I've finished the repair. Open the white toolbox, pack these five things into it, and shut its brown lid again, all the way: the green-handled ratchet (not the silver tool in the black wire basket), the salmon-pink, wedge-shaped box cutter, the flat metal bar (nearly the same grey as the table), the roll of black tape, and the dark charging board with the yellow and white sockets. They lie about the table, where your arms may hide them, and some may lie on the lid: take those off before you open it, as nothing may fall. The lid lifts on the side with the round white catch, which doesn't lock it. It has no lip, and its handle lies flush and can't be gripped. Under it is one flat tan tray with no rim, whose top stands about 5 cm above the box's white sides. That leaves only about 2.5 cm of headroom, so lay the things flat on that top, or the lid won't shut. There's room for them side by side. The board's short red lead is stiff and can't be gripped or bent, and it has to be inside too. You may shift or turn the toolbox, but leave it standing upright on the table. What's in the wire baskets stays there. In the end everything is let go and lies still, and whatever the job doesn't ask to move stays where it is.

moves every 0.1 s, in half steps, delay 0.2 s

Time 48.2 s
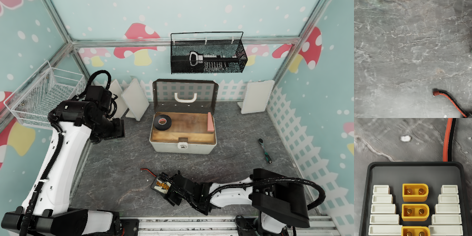C551 R487687308435570529542501591069 L436633335496593536598498518068

R532360550501460492490
R539372543500458490490
R543380544497458491490
R545378545499460496490
R546384551500462500490
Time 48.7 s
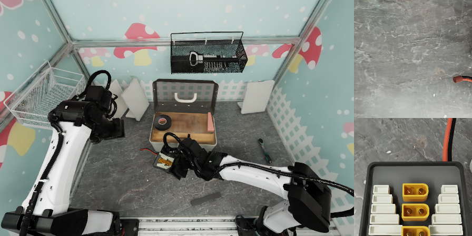C551 R492665325434572521530499595069 L436633335496593536598498518068

R547398553498464500490
R543426546496468499490
R538442537496472501490
R534448528497476504490
R519458509497480506490
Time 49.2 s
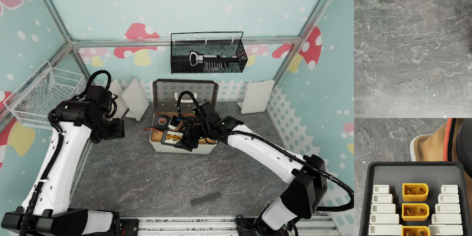C551 R502646344431571515518497598069 L436633335496593536598498518068

R519456520499482508490
R521456530500484510490
R526452549502486511490
R521458532503488509490
R517464531502488511490
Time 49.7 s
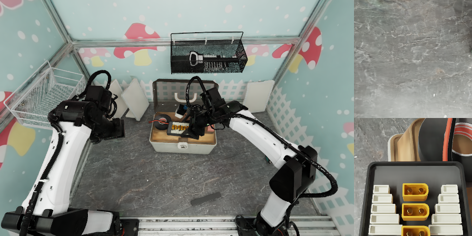C551 R509642357429569511513497599069 L436633335496593536598498518068

R514470533502486511490
R516470546502486513490
R516474535502490511490
R514478525500490510490
R504478513500488510490
